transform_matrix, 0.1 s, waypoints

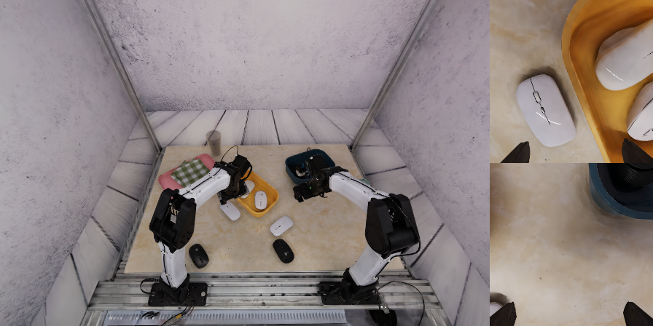R 374 -207 92, 31 10 -95, 36 -93 1, 86. L 354 113 101, 21 -2 -98, 39 -92 10, 73. Camera -124 63 885, 65 0 -76, -1 -100 -1
right matrix: 0.883 0.357 0.306 0.374 0.342 -0.934 0.104 -0.207 0.323 0.013 -0.946 0.092; gripper: 0.086
left matrix: 0.897 0.389 0.213 0.354 0.401 -0.916 -0.017 0.113 0.188 0.100 -0.977 0.101; gripper: 0.073

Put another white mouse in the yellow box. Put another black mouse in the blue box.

right matrix: 0.898 0.315 0.308 0.314 0.307 -0.949 0.076 -0.187 0.316 0.026 -0.948 0.092
left matrix: 0.793 0.574 0.204 0.334 0.581 -0.813 0.029 0.128 0.183 0.095 -0.978 0.101; gripper: 0.072
